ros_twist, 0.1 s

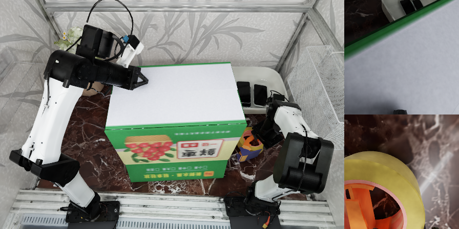R 235 -384 77, 1 -5 -100, -88 -47 2, 47. L 310 68 401, 38 -64 -67, -58 -73 36, 0. Camera -143 -19 878, 56 1 -83, -3 -100 -3

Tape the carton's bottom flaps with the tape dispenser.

right_twist: {linear: {x: 0.010, y: -0.037, z: -0.004}, angular: {x: -0.03, y: 0.01, z: 0.78}}
right_gripper: {position: 0.042}
left_twist: {linear: {x: 0.000, y: 0.000, z: 0.000}, angular: {x: -0.03, y: 0.01, z: 0.00}}
left_gripper: {position: 0.000}
